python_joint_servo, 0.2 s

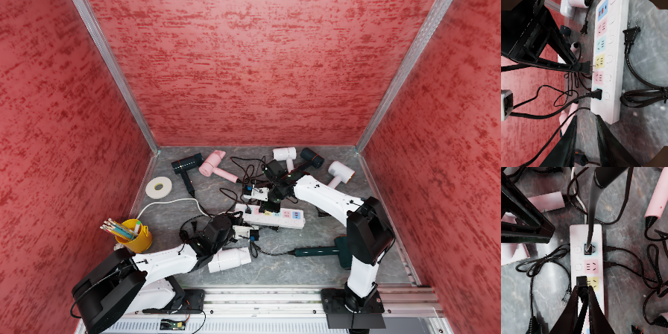R joints 37 109 86 -47 -17 -41, 313 -5 117, 8 41 -91, 99 -14 3, 14. L joints -45 73 20 26 -12 67, 271 82 111, 75 -46 -47, -53 0 -85, 28. Camera -90 44 877, 62 0 -78, 0 -100 0
right.servo_j([0.648, 1.897, 1.493, -0.827, -0.295, -0.724])
right.gripper.move(0.014)
left.servo_j([-0.778, 1.283, 0.347, 0.445, -0.204, 1.172])
left.gripper.move(0.028)

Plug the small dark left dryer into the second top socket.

right.servo_j([0.664, 1.949, 1.497, -0.788, -0.198, -0.749])
right.gripper.move(0.000)
left.servo_j([-0.780, 1.339, 0.399, 0.344, -0.184, 1.302])
left.gripper.move(0.026)
